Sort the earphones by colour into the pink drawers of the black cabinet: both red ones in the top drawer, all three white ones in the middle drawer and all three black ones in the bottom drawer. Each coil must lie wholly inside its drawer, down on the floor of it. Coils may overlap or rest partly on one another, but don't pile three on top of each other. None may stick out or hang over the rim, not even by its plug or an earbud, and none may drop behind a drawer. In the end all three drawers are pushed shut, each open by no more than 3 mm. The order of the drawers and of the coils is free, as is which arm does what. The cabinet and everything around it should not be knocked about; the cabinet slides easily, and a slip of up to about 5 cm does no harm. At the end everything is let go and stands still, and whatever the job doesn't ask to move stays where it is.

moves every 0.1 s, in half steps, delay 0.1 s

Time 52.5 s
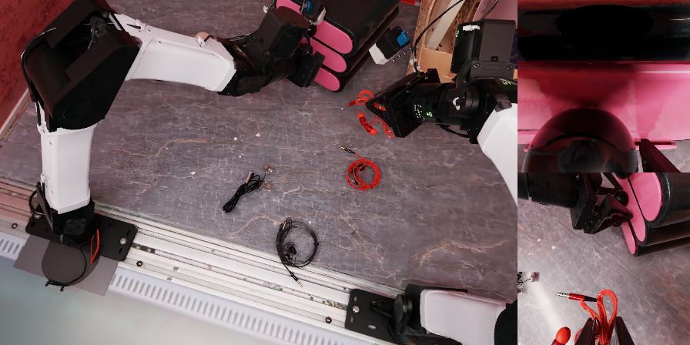C566 R548636345456573553578502562013 L526654387552553566578501437060

L517502516
L499502496
L480502474
L468488461498504501500
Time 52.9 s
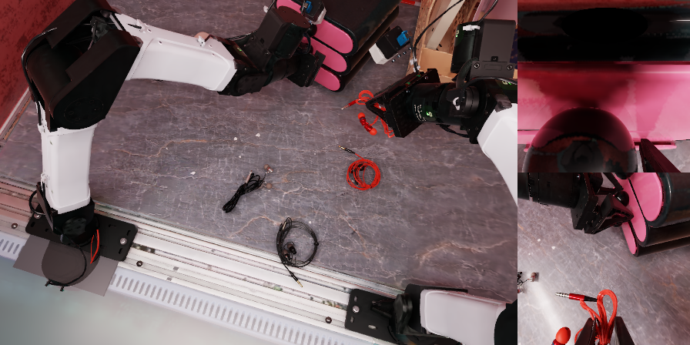C566 R548636345456572553578502562013 L526655386553553567578501437060

L461464451493504504500
L469430455493504504492
L468428451489504505492
L464450444484504511495
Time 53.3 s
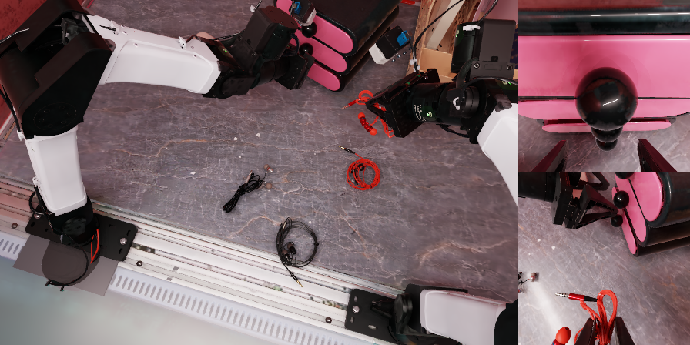C566 R548636345456572553578502562013 L520646382552554566578501437053

L459468441480504516500
L456462438480504516500
L456442438480504516500
L474450458484504511500
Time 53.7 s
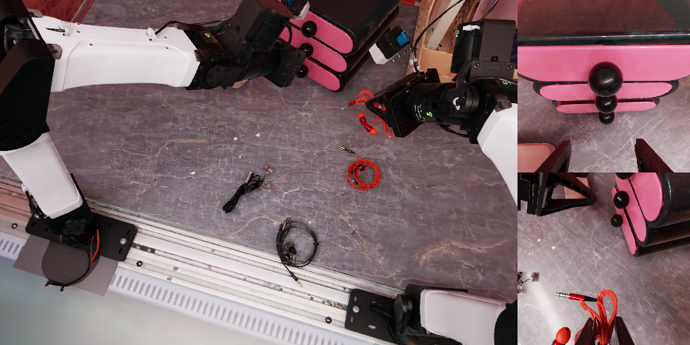C566 R548636345456572553578502562013 L514640374549562561577502436053

L490470478489502505500
L500502492491502507500
L503520495490502507500
L509516502493502504500
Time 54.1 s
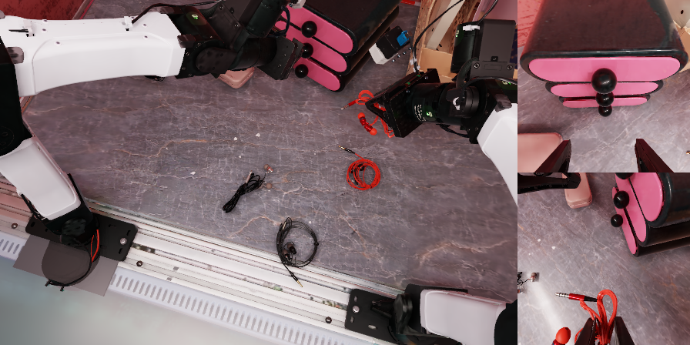C566 R548636345456572553578502562013 L513634373549564560577502436053

L514514504493502504500
L511516501495502504500
L506514500495502504500
L503512497495502504500
